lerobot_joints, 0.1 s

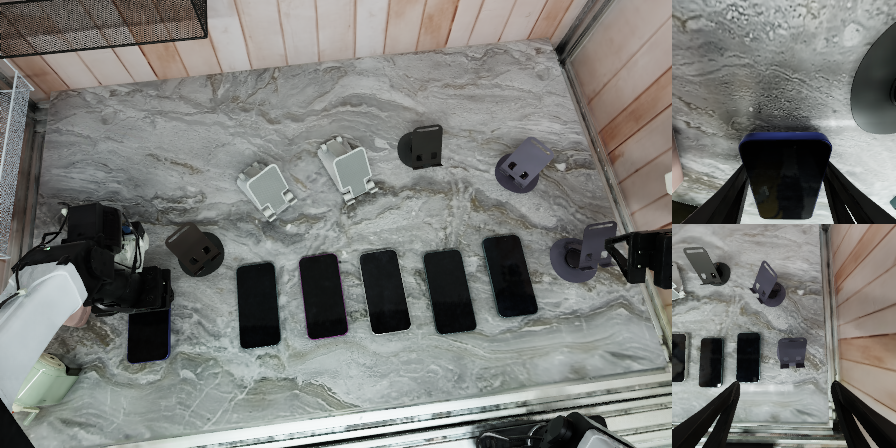R joints -38 73 67 -59 -18 -33, 264 -440 201, 51 2 -86, -2 -100 -3, 93. L joints 2 107 64 -47 0 2, 318 315 17, 0 1 -100, -1 -100 -1, 71. Camera 151 2 771, 33 -4 -94, -13 -99 -1
{"right_j1.pos": -37.7, "right_j2.pos": 73.3, "right_j3.pos": 66.6, "right_j4.pos": -58.6, "right_j5.pos": -18.2, "right_j6.pos": -32.5, "right_grip.pos": 100, "left_j1.pos": 2.4, "left_j2.pos": 106.6, "left_j3.pos": 64.1, "left_j4.pos": -46.9, "left_j5.pos": 0.2, "left_j6.pos": 2.5, "left_grip.pos": 76}

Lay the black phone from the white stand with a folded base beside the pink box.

{"right_j1.pos": -37.7, "right_j2.pos": 73.3, "right_j3.pos": 66.6, "right_j4.pos": -58.6, "right_j5.pos": -18.2, "right_j6.pos": -32.5, "right_grip.pos": 100, "left_j1.pos": 2.5, "left_j2.pos": 106.7, "left_j3.pos": 64.3, "left_j4.pos": -47.3, "left_j5.pos": 0.1, "left_j6.pos": 2.3, "left_grip.pos": 54}
